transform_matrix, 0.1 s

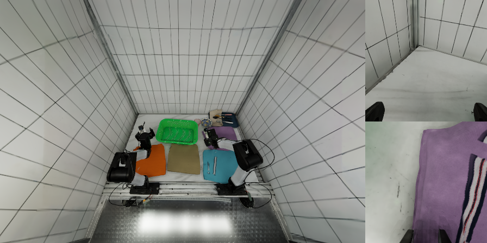R 384 -191 34, 56 4 -83, 32 -93 17, 24. L 396 366 159, 90 38 -23, 40 -91 6, 92. Camera -130 38 901, 65 1 -76, 1 -100 0
right matrix: 0.766 0.321 0.557 0.384 0.363 -0.931 0.038 -0.191 0.531 0.174 -0.830 0.034; gripper: 0.024
left matrix: 0.183 0.403 0.897 0.396 0.145 -0.913 0.380 0.366 0.972 0.061 -0.226 0.159; gripper: 0.092

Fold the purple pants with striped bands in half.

right matrix: 0.766 0.322 0.557 0.382 0.362 -0.931 0.039 -0.192 0.531 0.172 -0.830 0.031; gripper: 0.018
